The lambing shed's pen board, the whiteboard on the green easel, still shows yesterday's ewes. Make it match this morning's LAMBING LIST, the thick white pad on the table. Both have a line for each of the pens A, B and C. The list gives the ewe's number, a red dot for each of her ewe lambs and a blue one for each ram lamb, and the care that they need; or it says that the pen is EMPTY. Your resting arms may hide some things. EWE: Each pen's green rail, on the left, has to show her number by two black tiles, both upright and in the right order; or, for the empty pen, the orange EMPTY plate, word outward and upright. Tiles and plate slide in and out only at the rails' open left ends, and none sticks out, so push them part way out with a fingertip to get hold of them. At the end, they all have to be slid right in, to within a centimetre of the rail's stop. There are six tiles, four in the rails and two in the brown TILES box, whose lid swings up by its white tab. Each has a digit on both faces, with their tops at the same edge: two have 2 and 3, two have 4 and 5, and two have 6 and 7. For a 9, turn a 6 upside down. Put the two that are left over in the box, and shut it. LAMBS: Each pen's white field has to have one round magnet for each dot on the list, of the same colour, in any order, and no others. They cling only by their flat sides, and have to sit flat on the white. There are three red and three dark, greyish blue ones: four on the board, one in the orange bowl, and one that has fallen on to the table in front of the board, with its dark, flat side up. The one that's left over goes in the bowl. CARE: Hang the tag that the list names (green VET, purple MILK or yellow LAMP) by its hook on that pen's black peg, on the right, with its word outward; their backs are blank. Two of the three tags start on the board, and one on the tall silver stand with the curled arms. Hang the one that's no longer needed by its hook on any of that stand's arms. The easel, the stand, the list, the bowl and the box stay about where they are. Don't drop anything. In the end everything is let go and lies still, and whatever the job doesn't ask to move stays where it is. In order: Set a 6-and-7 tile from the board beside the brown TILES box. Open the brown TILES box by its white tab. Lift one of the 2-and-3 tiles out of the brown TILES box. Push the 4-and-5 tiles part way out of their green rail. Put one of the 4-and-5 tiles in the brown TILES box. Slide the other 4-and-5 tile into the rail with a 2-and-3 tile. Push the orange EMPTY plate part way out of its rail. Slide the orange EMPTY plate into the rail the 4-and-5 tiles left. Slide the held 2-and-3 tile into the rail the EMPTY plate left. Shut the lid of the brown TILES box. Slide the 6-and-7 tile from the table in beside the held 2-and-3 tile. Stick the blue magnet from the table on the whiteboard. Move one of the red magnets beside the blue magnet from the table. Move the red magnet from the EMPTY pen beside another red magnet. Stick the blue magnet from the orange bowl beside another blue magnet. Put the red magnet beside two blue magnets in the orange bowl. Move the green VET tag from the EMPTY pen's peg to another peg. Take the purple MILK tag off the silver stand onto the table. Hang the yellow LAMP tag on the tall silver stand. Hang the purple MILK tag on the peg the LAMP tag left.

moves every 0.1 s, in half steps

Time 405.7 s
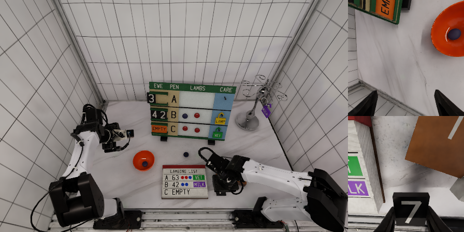C550 R553710317498600501600502503043 L432679367521587545514543411081

R521534493497506494490
R516544496499504496490
R503542504
R495534509505504503490
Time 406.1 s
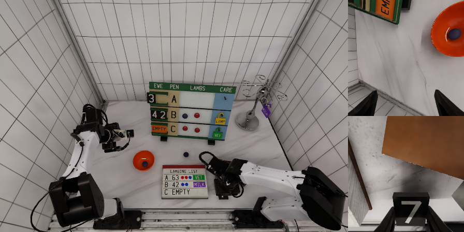C550 R556716315502600498600498502043 L432679367521587545514543411081

R491522511506504503490
R493510511505504503490
R495502511505504503490
R497500506
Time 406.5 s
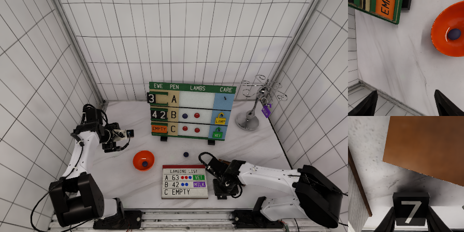C550 R555718316500600499600500502043 L432679367521587545514543411081

R501500506
R501500504
R503500504
hold
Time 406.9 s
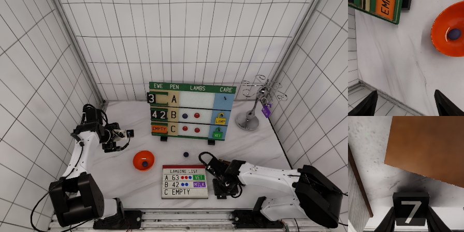C550 R555718316500600500600500501043 L432679367521587545514543411081

hold
hold
hold
hold
R498500500502500500518
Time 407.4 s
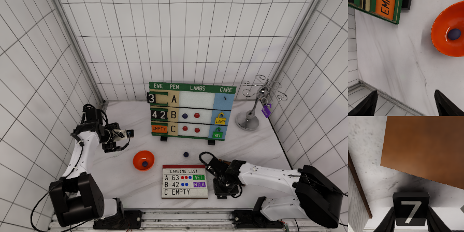C550 R555718316500600500600500500045 L432679367521587545514543411081

R500500500500500500518
R500500500500500500513
hold
hold
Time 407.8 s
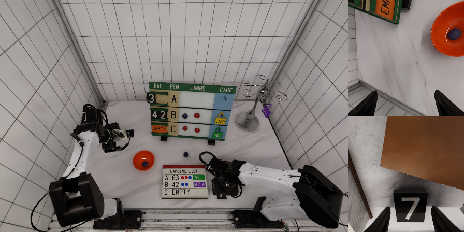C550 R555718316500600501600500500059 L432679367521587545514543411081

hold
R500474498
R500446498
R500420498498498500510
R498404498498498500510
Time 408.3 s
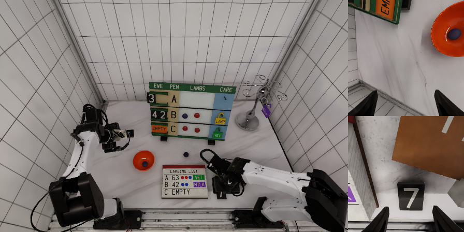C550 R555713317499600502600501500063 L432679367521587545514543411081

R503450494495498497506
R510500486493500493500
R512520486493500493500
R509518489493498495500
